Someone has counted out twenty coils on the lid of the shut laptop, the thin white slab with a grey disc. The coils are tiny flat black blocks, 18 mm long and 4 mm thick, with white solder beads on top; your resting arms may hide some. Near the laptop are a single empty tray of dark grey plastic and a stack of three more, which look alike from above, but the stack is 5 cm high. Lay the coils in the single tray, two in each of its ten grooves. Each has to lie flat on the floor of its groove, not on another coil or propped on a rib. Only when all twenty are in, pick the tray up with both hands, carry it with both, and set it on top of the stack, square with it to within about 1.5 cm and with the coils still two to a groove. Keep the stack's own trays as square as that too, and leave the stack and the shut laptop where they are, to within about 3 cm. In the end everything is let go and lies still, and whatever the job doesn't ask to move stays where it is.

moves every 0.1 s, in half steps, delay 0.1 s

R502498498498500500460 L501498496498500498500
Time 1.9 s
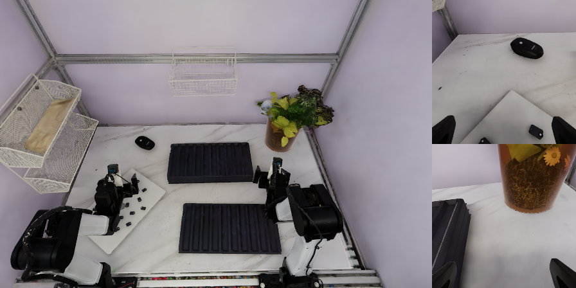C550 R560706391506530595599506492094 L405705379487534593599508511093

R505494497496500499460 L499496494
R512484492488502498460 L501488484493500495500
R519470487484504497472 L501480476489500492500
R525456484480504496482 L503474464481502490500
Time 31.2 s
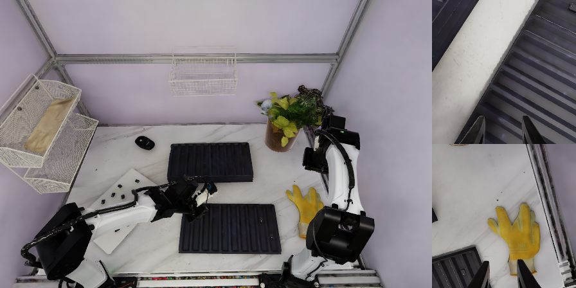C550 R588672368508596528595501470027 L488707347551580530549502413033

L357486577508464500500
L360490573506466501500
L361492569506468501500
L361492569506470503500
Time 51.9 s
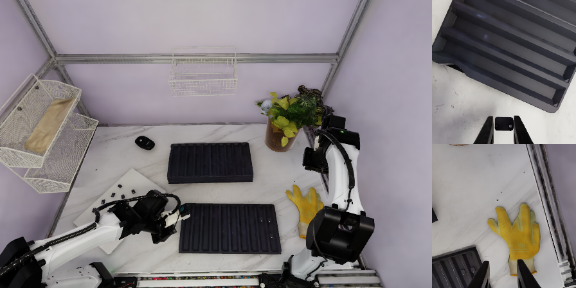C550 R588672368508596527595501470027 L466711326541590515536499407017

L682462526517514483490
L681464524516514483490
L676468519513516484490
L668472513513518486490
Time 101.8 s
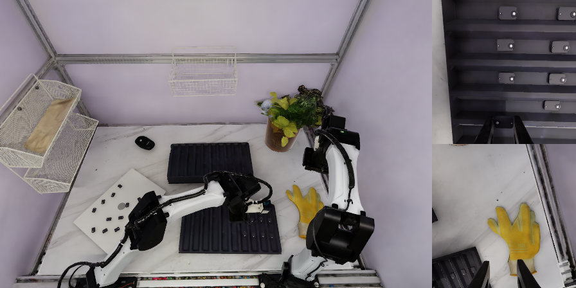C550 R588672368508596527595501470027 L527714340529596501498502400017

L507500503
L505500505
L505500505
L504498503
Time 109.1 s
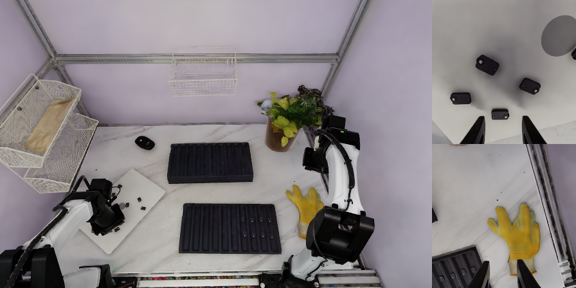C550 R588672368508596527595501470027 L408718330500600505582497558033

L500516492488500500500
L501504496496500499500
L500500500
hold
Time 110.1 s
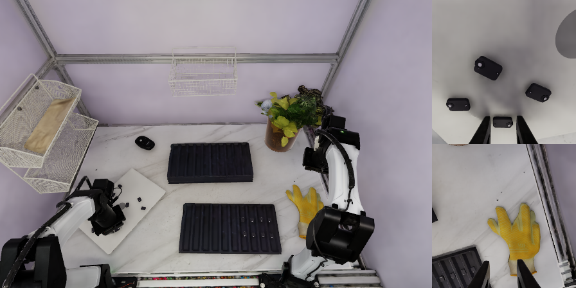C550 R588672368508596527595501470027 L407720329500600501582500558019

L499468514520500502493
L511452518528506501493
L523444519530512502493
L554454506518528499490
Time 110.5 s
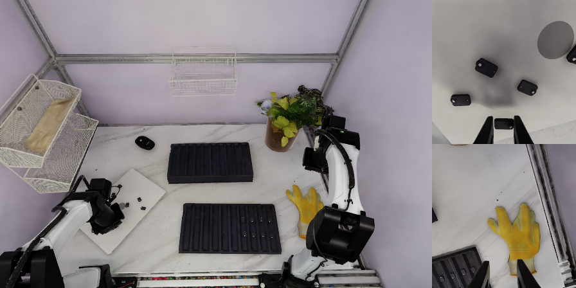C550 R588672368508596527595501470027 L408715331500599511582494557017

L580462497508542500490
L603468491502554500490
L616470489502560502490
L628472490502566502490
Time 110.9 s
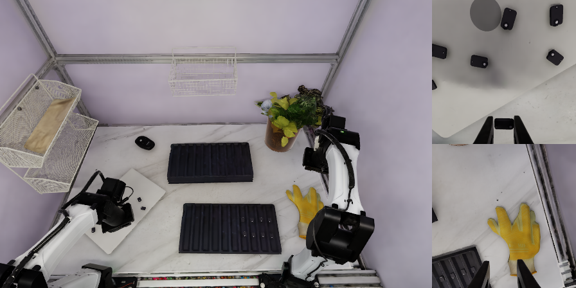C550 R588672368508596527595501470027 L421710331504599515594491532017

L632478490501570504490
L642480492503576505490
L652482492505584505490
L660484496509590504490
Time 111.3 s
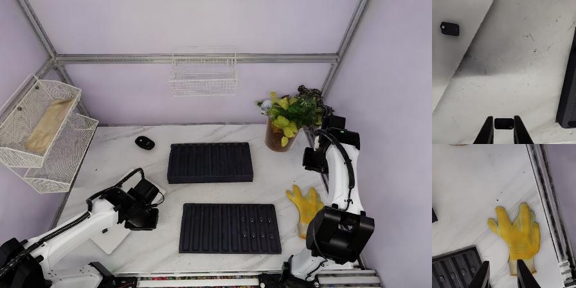C550 R588672368508596527595501470027 L445707328509599511599493490017

L663488500512594502490
L664492503516596501490
L670496506519598497490
L668500503519596495490
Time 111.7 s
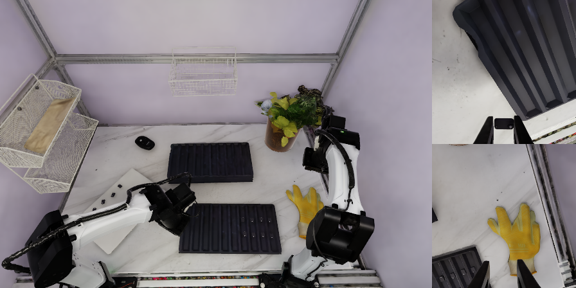C550 R588672368508596527595501470027 L471707326511599508582495443017

L664504503517596495490
L654508503515592497490
L647512499513590498490
L629518496510582502490
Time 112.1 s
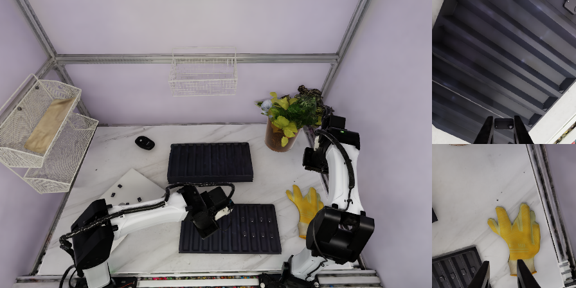C550 R588672368508596527595501470027 L497708327516598508546499411017

L610522488505576505490
L583524483500564508490
L561524481498552510490
L534520482499538508490
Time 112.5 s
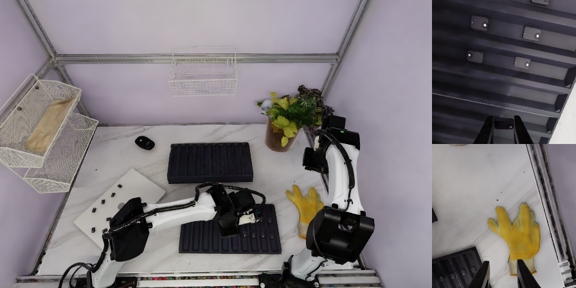C550 R588672368508596527595501470027 L516712328517598506513504401017

L519516483497526506490
L507510483497516506490
L508506487498510502490
L508504487498506502490
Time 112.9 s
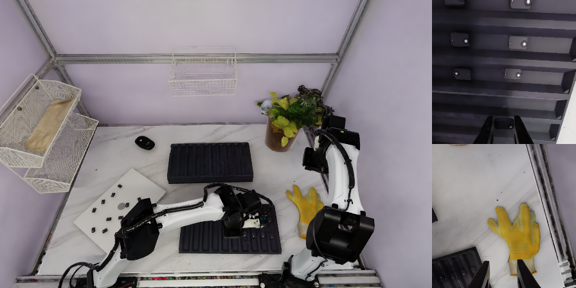C550 R588672368508596527595501470027 L518714327514599504501504400017

L510504488
L510504488
L510506488
L506506489
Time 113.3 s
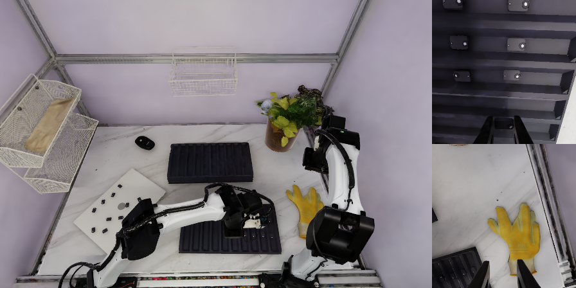C550 R588672368508596527595501470027 L519714327514599503500503400017

L503504493
hold
hold
hold
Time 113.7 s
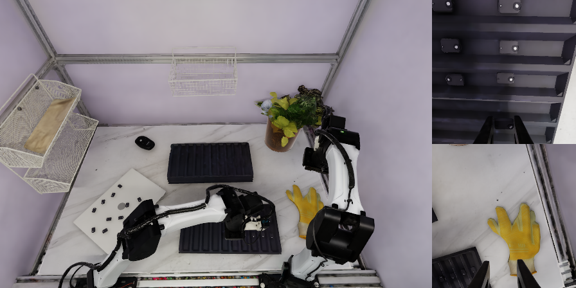C550 R588672368508596527595501470027 L519715325514599502498503400017

L500514500498500502490
L498530502497500506490
L496536501497500507490
L496534501497500507490
L498516502
L499502504
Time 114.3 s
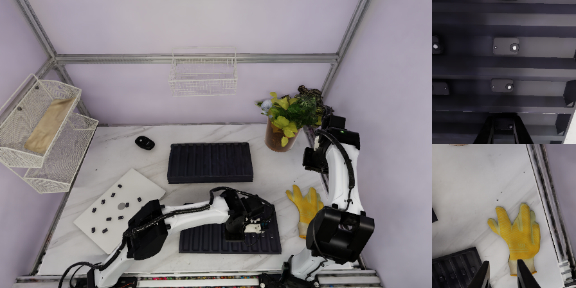C550 R588672368508596527595501470027 L518720325509600500498500400017

L501496504
L499496504
L499496504
L497498504
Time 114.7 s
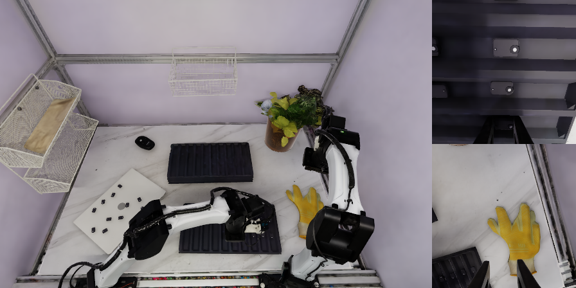C550 R588672368508596527595501470027 L519720325509600500498500400017

L500498502
L500498502
L500498500500500498514
L500496500500500498511
L504472503503500493509
L507448503506500489500
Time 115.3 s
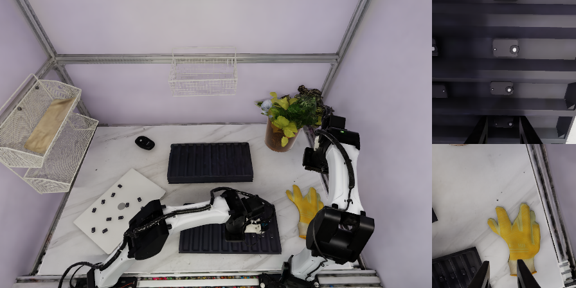C550 R588672368508596527595501470027 L519720325509600500498500400028

L509426504507500483500
L513404507510500478500
L504402511510498478506
L492412511510496479506
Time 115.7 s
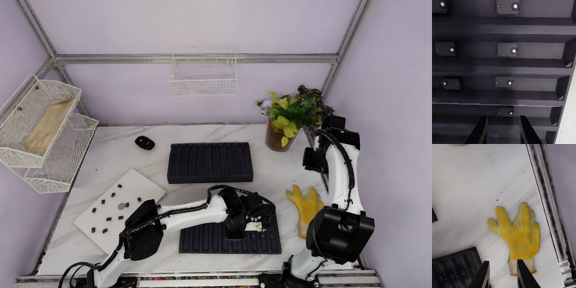C550 R588672368508596527595501470027 L520714325515599502498502400029

L455430520509492483500
L423446530507486485500
L388456552508478487500
L373460568509474485500
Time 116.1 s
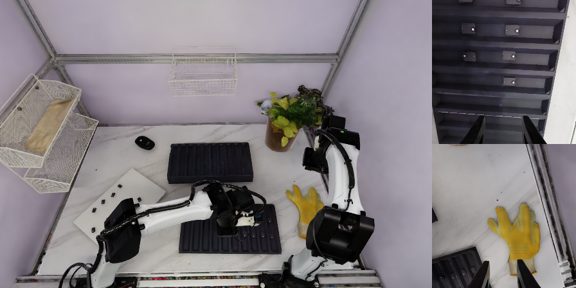C550 R588672368508596527595501470027 L511705327519598505502504400033

L361472569508472489500
L355486568507474493500
L354498564507474497500
L352506562504476501500
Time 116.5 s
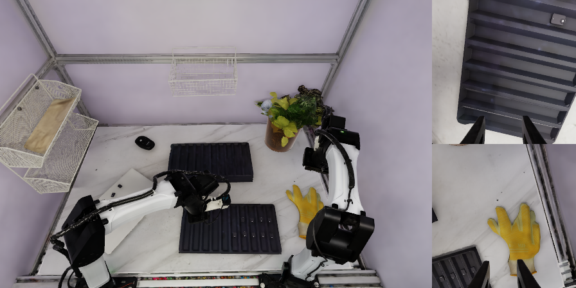C550 R588672368508596527595501470027 L485703338519598510520506402033

L352512560504478503500
L350514559504478503500
L349518557504480503500
L349520555504480503500
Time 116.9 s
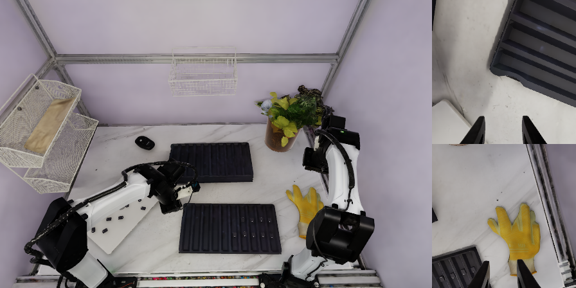C550 R588672368508596527595501470027 L459706348514598511536505407033

L353522554504482503500
L360524553504484503500
L382522545502488502500
L404526537502492502500
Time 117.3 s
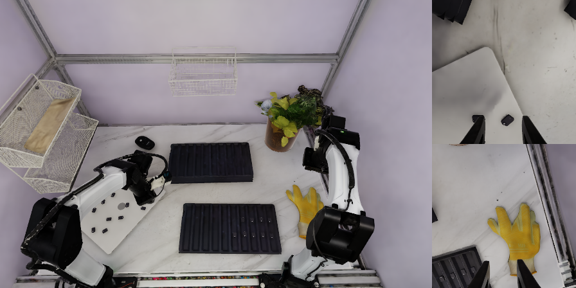C550 R588672368508596527595501470027 L433709357509599512551506414033

L441532521498498500500
L467528514
L489518506
L498512502
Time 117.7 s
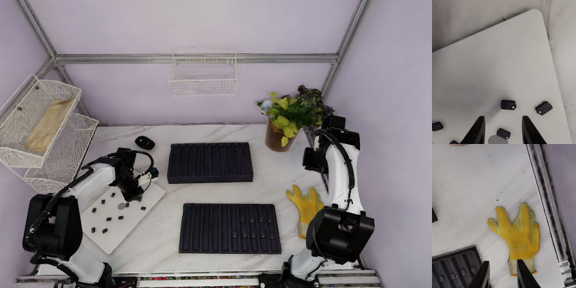C550 R588672368508596527595501470027 L422713361508599512554506416033

L500510498
L498510498
L499510496
L499510496
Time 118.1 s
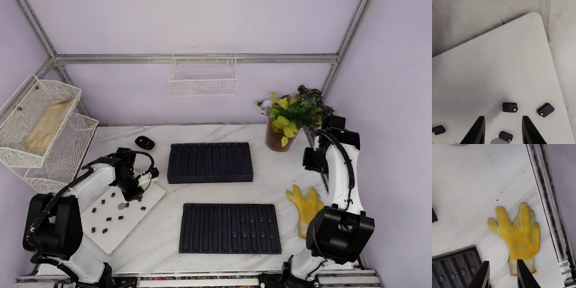C550 R588672368508596527595501470027 L422713362509599513553506415033

L499508496
L500504498
hold
hold
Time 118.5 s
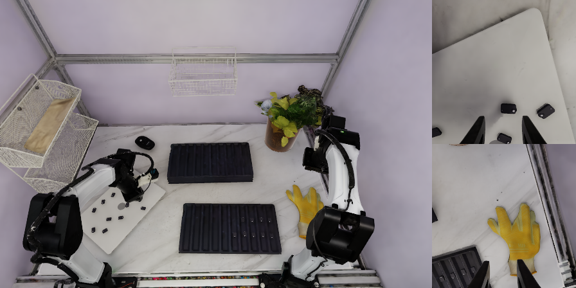C550 R588672368508596527595501470027 L422714361509599512553506415033

hold
L499516496493498503500
L500530492487498502500
L500536490485498503500
L500530492489500502500
L501512496
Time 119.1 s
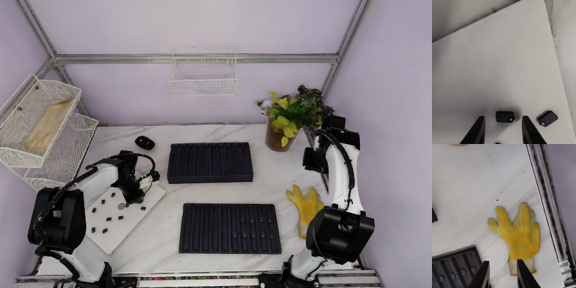C550 R588672368508596527595501470027 L422719360509599506553501415033

hold
hold
hold
hold
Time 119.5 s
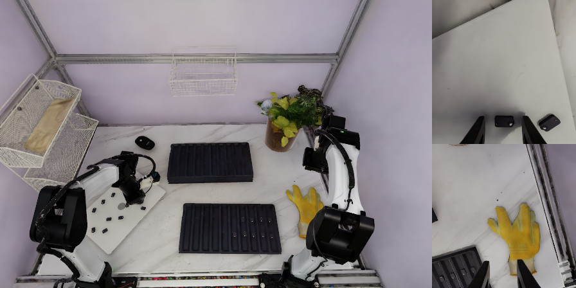C550 R588672368508596527595501470027 L422720360508599505553500415033

hold
hold
L498500500500498502476
L498500500500498502476
L499480506506498501487
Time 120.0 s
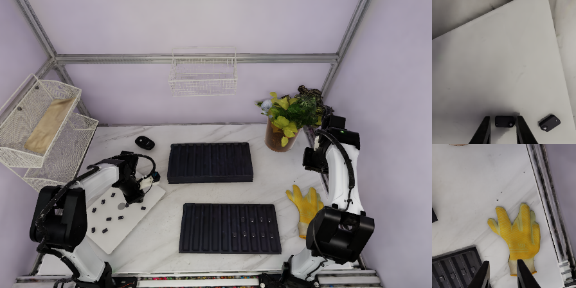C550 R588672368508596527595501470027 L422720360508599506553500415019

L500460512514498501493
L512440512521502498493
L524422513527504497493
L565424498523510494490
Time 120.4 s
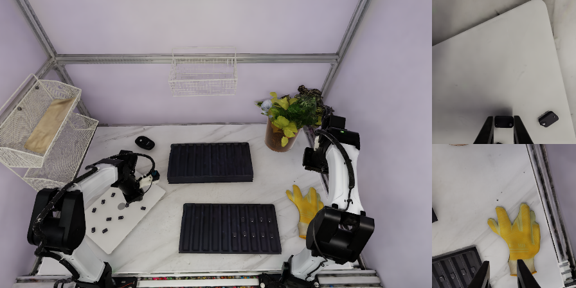C550 R588672368508596527595501470027 L423716361509599510553504415017

L599436484515516495490
L634456470507522493490
L649464465503522493490
L656462470506520491490
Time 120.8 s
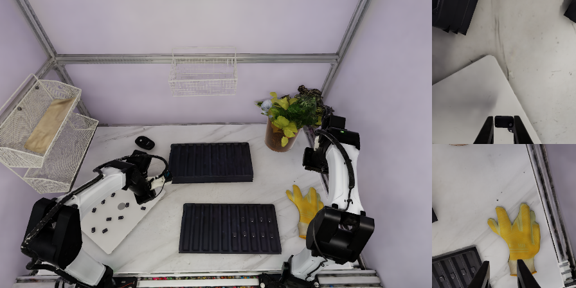C550 R588672368508596527595501470027 L440710357513598514542508409017

L659466477506520489490
L661478477504518491490
L659488477502518490490
L663494478501520492490
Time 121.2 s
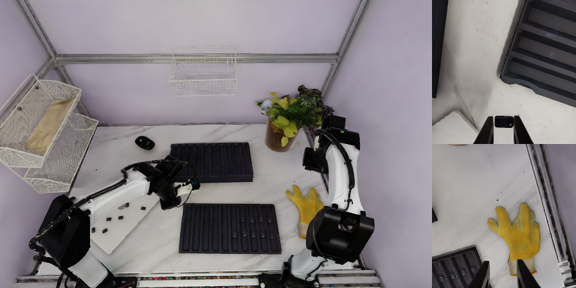C550 R588672368508596527595501470027 L466707351519597513526507404017

L665494480502520490490
L665498478501520492490
L662504474499522496490
L646510473496520497490
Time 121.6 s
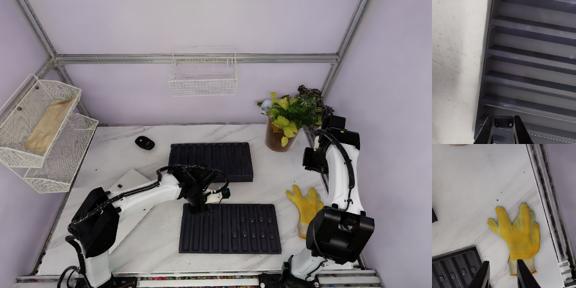C550 R588672368508596527595501470027 L493709346523597509512506401017

L630516472496518501490
L595518473493514505490
L573516477495512505490
L542512483495508505490
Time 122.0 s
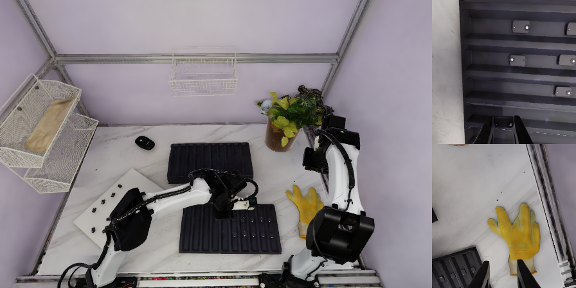C550 R588672368508596527595501470027 L515713342524597505501505400017

L523508488495504503490
L511500494
L509494496
L511492498
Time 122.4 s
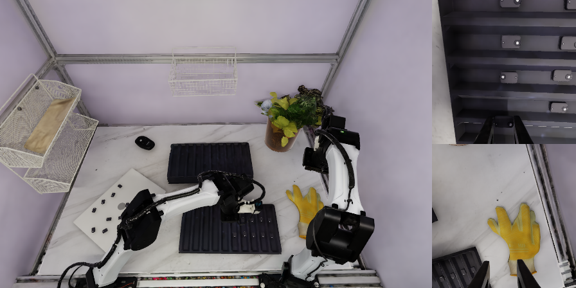C550 R588672368508596527595501470027 L518715340521598503499503400017

L511492498
L511492498
L511492498
L509494498
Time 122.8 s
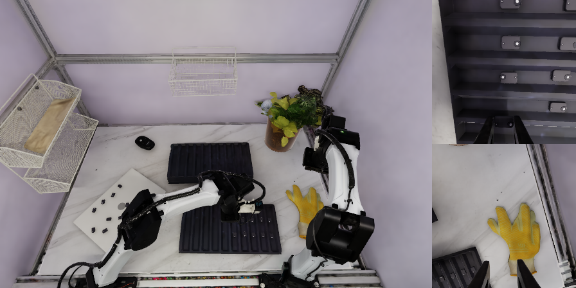C550 R588672368508596527595501470027 L518715340521598503499503400017

L505498497
L503500496
hold
hold
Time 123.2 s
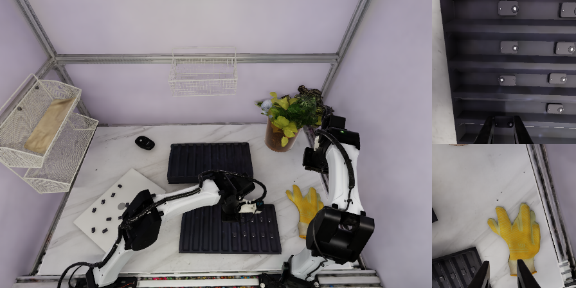C550 R588672368508596527595501470027 L519714340522598502498503400017

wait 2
L500512500499500504490
L500526500497500506490
L498534500497500507490
L493534497496500509490
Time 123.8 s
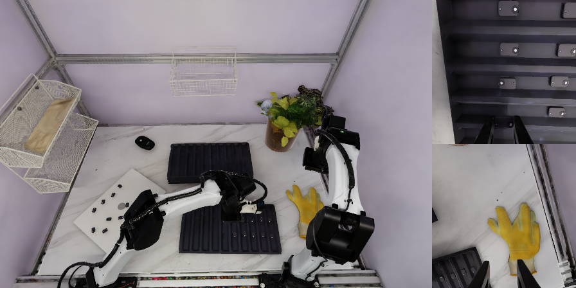C550 R588672368508596527595501470027 L519716340521598501498502400017

L494520497
L496506499
hold
L500496502
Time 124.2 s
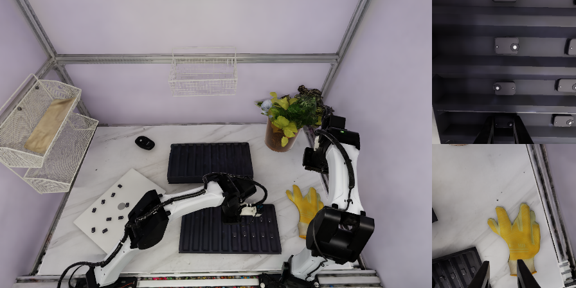C550 R588672368508596527595501470027 L519720339518598500498500400017

L500496502
L500496502
hold
hold
L498498502500500500514
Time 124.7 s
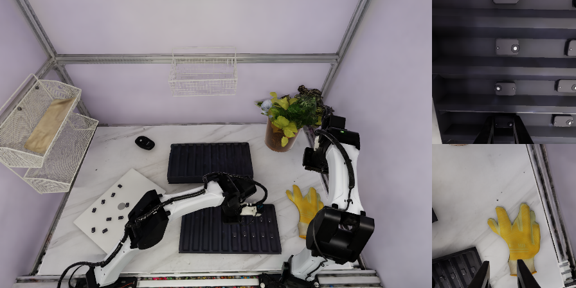C550 R588672368508596527595501470027 L519720340518598500498500400017

L498498502500500500511
L501472504503500494509
L505448507508500489500
L509424508509500483500
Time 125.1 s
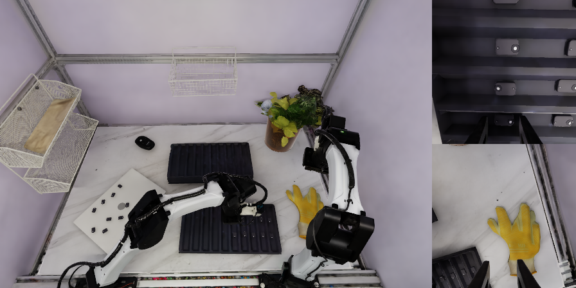C550 R588672368508596527595501470027 L519720340518598500498500400028

L509402508512500480500
L501398506512496480506
L491408504512492482506
L461428501507480485500
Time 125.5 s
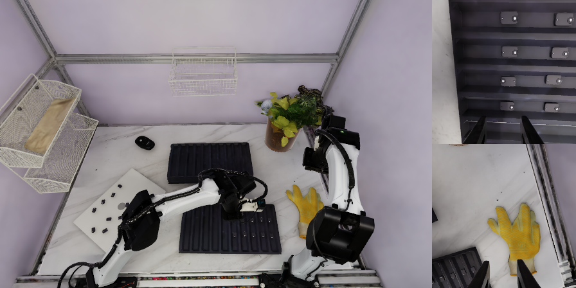C550 R588672368508596527595501470027 L520710340525597504499504400032

L437446500505468487500
L410456501503450486500
L400456510503438484500
L384460513503426484500
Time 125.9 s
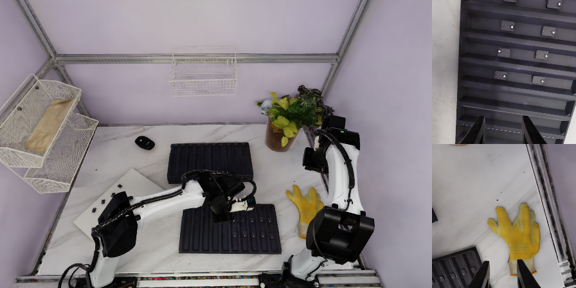C550 R588672368508596527595501470027 L508704336526596507514503401033

L373466513501418486500
L358478508496410491500
L346488506493406495500
L339498502490402498500
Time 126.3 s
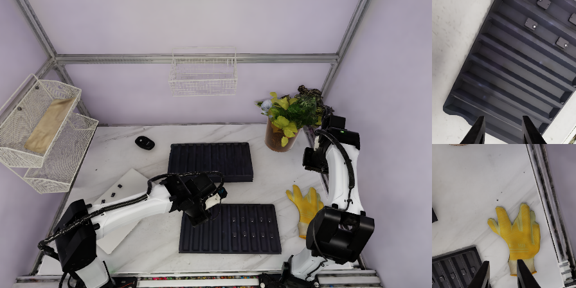C550 R588672368508596527595501470027 L486701335524596514551500414033

L330506494487402502500
L327512490485402505500
L322516485482402507500
L320522482485402505500
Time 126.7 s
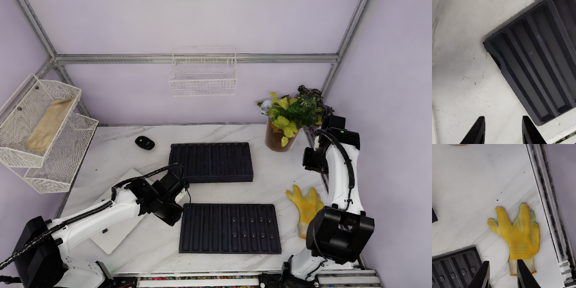C550 R588672368508596527595501470027 L460701335515597517586495449033

L321528480487404504500
L329532478489410502500
L341536480491416502500
L355536481494424501500
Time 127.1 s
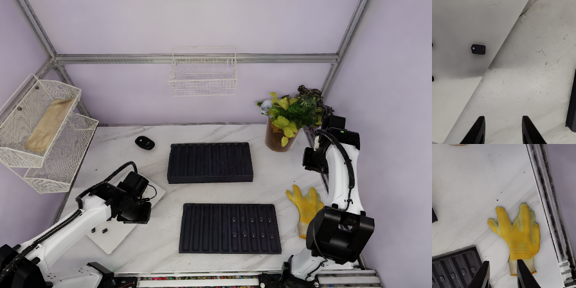C550 R588672368508596527595501470027 L432705334506599516600494499033

L367536481494430501500
L379532481496438499500
L389530485498444500500
L406526490500456500500
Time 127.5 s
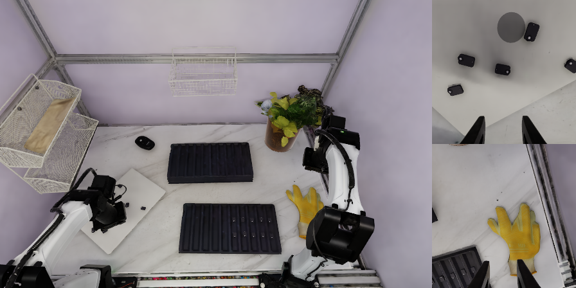C550 R588672368508596527595501470027 L409710331499599513591496541033

L422524493500466500500
L448524496500480500500
L464524495500488500500
L485518495
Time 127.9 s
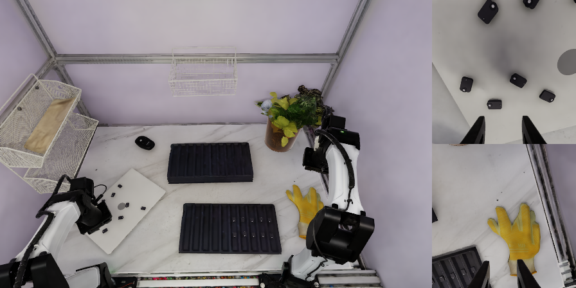C550 R588672368508596527595501470027 L397712331496599512580496560033

L493514495
L497512493
L499512494
L500512492
